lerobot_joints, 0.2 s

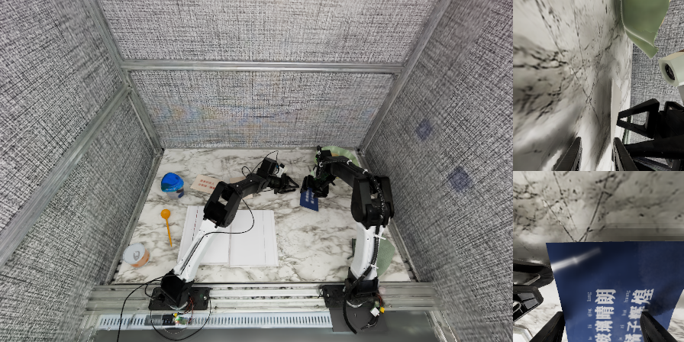R joints 6 122 92 -53 -17 19, 422 -217 31, 9 29 -95, -22 -93 -30, 65. L joints -33 156 120 -2 50 -55, 460 -158 25, -1 -92 -38, -9 -38 92, 28. Camera -141 52 868, 64 -2 -77, -2 -100 2
{"right_j1.pos": 5.6, "right_j2.pos": 122.2, "right_j3.pos": 91.9, "right_j4.pos": -53.1, "right_j5.pos": -16.6, "right_j6.pos": 19.1, "right_grip.pos": 70, "left_j1.pos": -33.1, "left_j2.pos": 155.7, "left_j3.pos": 120.2, "left_j4.pos": -1.6, "left_j5.pos": 50.5, "left_j6.pos": -54.8, "left_grip.pos": 30}

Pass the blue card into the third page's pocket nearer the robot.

{"right_j1.pos": 5.0, "right_j2.pos": 122.9, "right_j3.pos": 91.1, "right_j4.pos": -54.0, "right_j5.pos": -17.3, "right_j6.pos": 19.1, "right_grip.pos": 70, "left_j1.pos": -33.1, "left_j2.pos": 156.1, "left_j3.pos": 121.1, "left_j4.pos": -2.3, "left_j5.pos": 50.8, "left_j6.pos": -54.7, "left_grip.pos": 30}
